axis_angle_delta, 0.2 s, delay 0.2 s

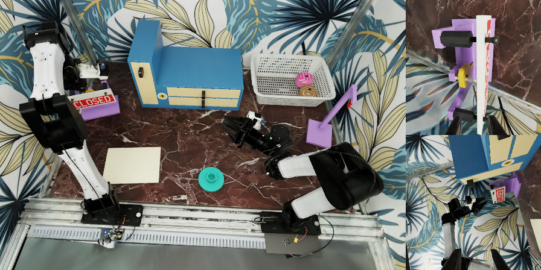R 285 -69 188, 53 85 5, -19 18 -97, 26. L 400 455 204, 26 10 -96, -91 -31 -27, 24. Camera -173 6 848, 52 0 -86, 4 -100 2

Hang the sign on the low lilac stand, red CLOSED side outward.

right position: 0.0 0.0 0.0; rotation: 0.52 -0.67 -0.53 0.1; gripper: 2.6
left position: 0.0 0.0 0.4; rotation: 0.51 -0.86 0.02 0.9; gripper: 2.4
